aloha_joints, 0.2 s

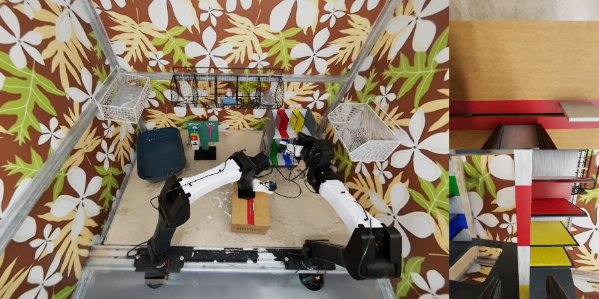R joints 3 72 49 12 2 -89, 428 -286 285, 98 2 -20, 20 0 98, 40. L joints -56 115 108 -73 6 36, 220 -57 143, -1 -18 -98, -100 5 0, 28. Camera -130 44 880, 63 0 -77, 1 -100 1
[-0.983, 2.009, 1.888, -1.278, 0.105, 0.624, 0.30, 0.049, 1.253, 0.863, 0.212, 0.029, -1.556, 0.43]

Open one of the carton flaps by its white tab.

[-0.983, 2.009, 1.889, -1.279, 0.105, 0.624, 0.28, 0.053, 1.105, 0.775, 0.108, 0.018, -1.547, 0.43]
